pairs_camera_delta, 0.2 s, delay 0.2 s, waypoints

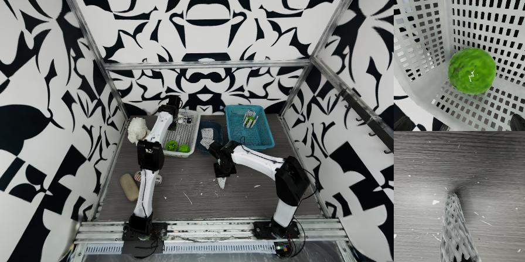R 136 235 874, 0 63 77, 99 -8 6, 0. L -161 -66 1052, -17 12 98, -13 98 -14, 90. Camera 907, 0 -63 -78

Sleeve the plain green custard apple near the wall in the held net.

R: position x=-1 y=+0 z=+0 rotation rx=-0.3 ry=-0.1 rz=+0.0 | L: position x=-7 y=+10 z=+4 rotation rx=-2.3 ry=-0.7 rz=-0.1 grip=+1
